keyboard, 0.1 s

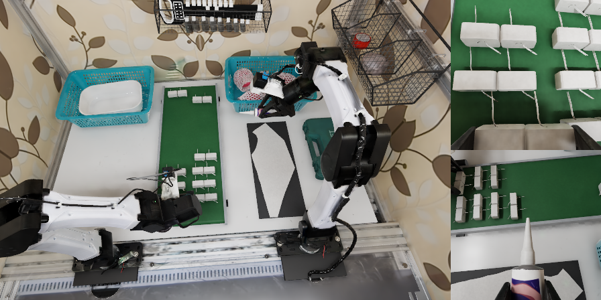R 109 606 507, -68 73 1, 4 1 100, 25. L -151 791 307, 5 77 63, 99 -11 6, 76. Camera 851, 0 85 52, 100 0 0

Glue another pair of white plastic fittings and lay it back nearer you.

R> x25 L> r1 x16
